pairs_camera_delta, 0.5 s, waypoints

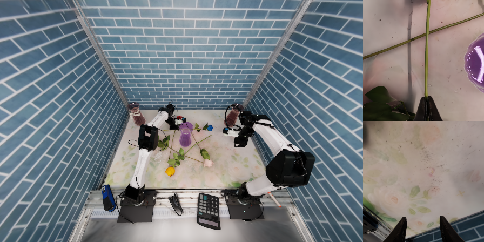R 375 149 727, -1 64 77, 49 -67 56, 43. L -27 70 935, 49 56 66, 3 75 -66, 3. Camera 803, 1 -64 -77

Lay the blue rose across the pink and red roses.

R: position x=+0 y=+0 z=-1 rotation rx=+0.1 ry=+0.3 rz=+0.1 grip=+1 | L: position x=-2 y=+23 z=+7 rotation rx=-3.2 ry=-0.6 rz=+0.8 grip=-3
